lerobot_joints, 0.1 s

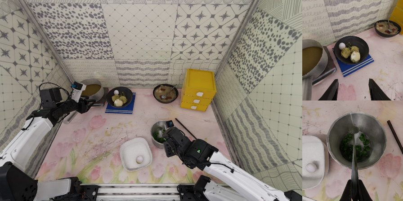R joints 48 56 50 -54 16 26, 194 -159 164, 51 17 -84, 30 -96 -1, 11. L joints 8 79 65 -22 33 22, 405 274 252, 75 -45 -48, -51 -86 2, 50. Camera -46 -58 800, 63 -1 -78, 0 -100 1
{"right_j1.pos": 47.8, "right_j2.pos": 55.6, "right_j3.pos": 49.9, "right_j4.pos": -54.4, "right_j5.pos": 16.1, "right_j6.pos": 26.1, "right_grip.pos": 12, "left_j1.pos": 8.0, "left_j2.pos": 78.9, "left_j3.pos": 65.2, "left_j4.pos": -22.0, "left_j5.pos": 32.6, "left_j6.pos": 22.2, "left_grip.pos": 53}

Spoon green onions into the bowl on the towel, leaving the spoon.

{"right_j1.pos": 53.1, "right_j2.pos": 51.1, "right_j3.pos": 54.8, "right_j4.pos": -58.6, "right_j5.pos": 23.5, "right_j6.pos": 29.1, "right_grip.pos": 7, "left_j1.pos": 8.0, "left_j2.pos": 78.9, "left_j3.pos": 65.2, "left_j4.pos": -22.0, "left_j5.pos": 32.6, "left_j6.pos": 22.2, "left_grip.pos": 54}
